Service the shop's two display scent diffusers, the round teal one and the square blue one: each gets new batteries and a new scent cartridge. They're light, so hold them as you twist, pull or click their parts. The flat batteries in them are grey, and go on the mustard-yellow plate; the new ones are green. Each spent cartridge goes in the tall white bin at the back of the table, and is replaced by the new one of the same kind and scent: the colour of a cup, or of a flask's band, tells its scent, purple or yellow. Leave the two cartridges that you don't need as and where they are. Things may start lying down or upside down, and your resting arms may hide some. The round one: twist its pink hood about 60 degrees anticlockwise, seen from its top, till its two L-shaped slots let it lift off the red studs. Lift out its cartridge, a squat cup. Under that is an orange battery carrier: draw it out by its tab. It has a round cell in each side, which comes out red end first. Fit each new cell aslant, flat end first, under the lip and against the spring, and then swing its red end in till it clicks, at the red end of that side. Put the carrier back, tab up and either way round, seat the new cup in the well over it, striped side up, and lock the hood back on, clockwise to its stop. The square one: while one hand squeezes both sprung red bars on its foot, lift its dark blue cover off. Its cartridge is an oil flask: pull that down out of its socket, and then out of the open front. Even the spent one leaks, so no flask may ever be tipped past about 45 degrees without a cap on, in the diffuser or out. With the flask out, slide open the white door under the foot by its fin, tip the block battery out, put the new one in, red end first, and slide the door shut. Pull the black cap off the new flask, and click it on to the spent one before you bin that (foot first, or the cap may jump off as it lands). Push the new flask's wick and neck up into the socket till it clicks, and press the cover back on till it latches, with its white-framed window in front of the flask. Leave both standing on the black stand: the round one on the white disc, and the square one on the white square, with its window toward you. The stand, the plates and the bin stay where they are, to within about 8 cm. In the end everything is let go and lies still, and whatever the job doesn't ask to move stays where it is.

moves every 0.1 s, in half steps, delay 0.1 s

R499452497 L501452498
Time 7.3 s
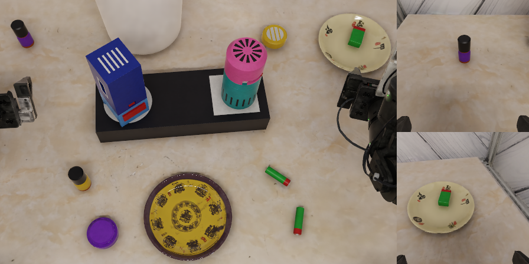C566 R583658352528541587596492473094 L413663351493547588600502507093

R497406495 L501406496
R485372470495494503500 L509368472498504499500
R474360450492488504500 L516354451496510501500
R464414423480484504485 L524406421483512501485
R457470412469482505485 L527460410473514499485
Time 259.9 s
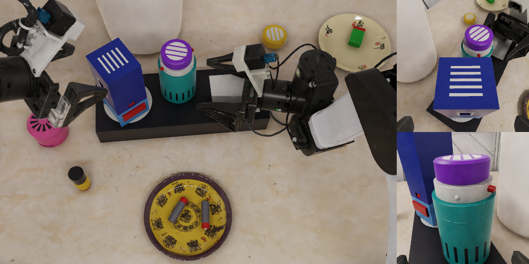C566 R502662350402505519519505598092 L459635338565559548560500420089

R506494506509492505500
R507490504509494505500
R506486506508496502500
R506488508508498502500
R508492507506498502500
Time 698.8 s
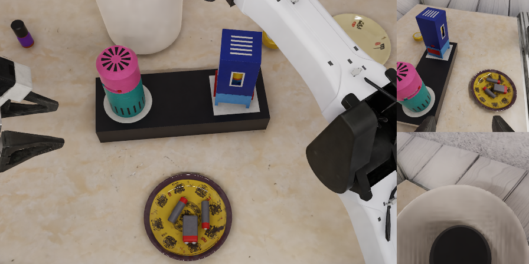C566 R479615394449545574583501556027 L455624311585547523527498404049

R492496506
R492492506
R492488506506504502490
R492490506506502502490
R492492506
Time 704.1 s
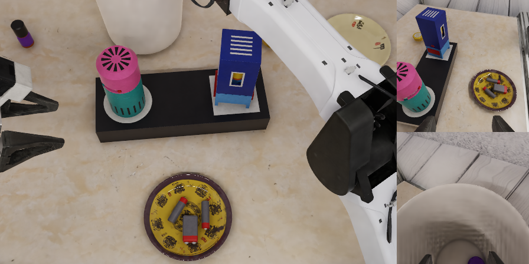C566 R478617395450543575583501555050 L455624311585547523527498404049

R514504477490500492500
R528496461483500488500
R536488449480500485500
R531472456485500489500
R530448455490500492500
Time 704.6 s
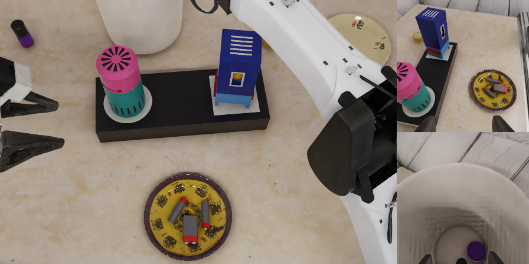C566 R480623392453553570583501555050 L455624311585547523527498404049

R529438457496500494500
R529446457494500494500
R528454461494500494500
R524458466496500494500
R523464468496500494500
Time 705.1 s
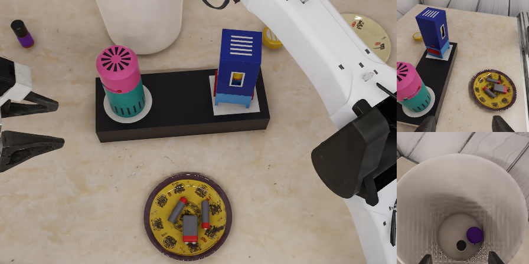C566 R483618387455559567583501555050 L455624311585547523527498404049

R523466470496500494500
R523460470497500497500
R519456473499500497500
R516466478
R514468482
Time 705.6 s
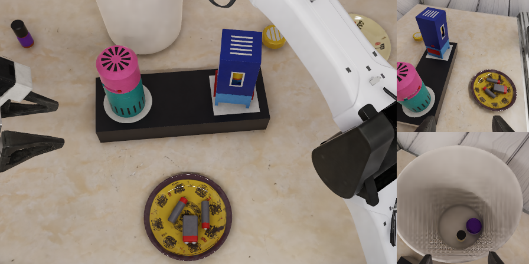C566 R485617383457563564583501555050 L455624311585547523527498404049

R511478487
R511482487
R508480488
R508480488
R508480490
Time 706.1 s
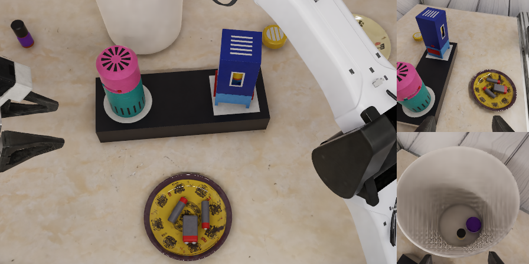C566 R486616383457564564583501555050 L455624311585547523527498404049

R507478492
R504484495
hold
R499510502
R499516502
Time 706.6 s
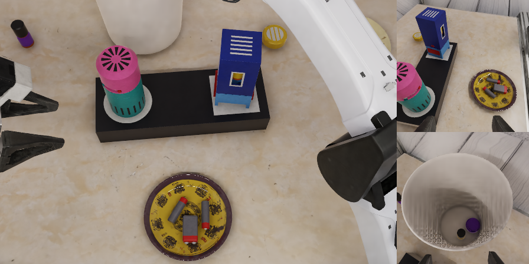C566 R487611381456562565583501555050 L455624311585547523527498404049

R499514502
R499510504
R499496504
R499494504
R497494503
R497494503
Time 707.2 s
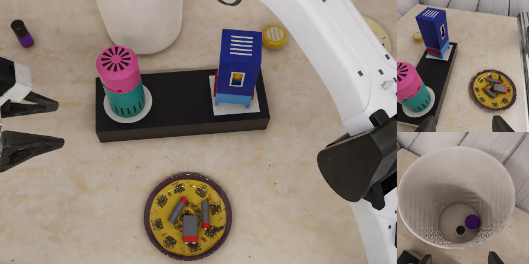C566 R487614381457564564583500555050 L455624311585547523527498404049

R499496504
R499504504
R497508501
R499508502
R499508502
R499508502
R499508502
R499508502
R497508501
R499508502
R499508502
R499508502
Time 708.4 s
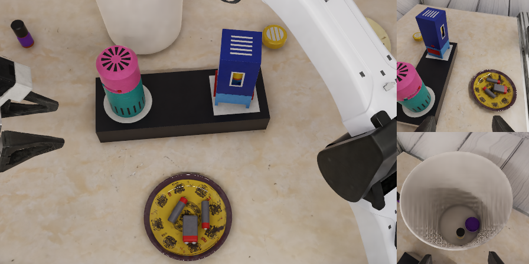C566 R487612381457562565583500555050 L455624311585547523527498404049

R497506501
hold
hold
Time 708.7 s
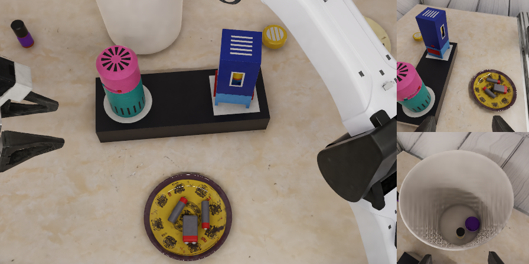C566 R487613381457563565583500555050 L455624311585547523527498404049

done
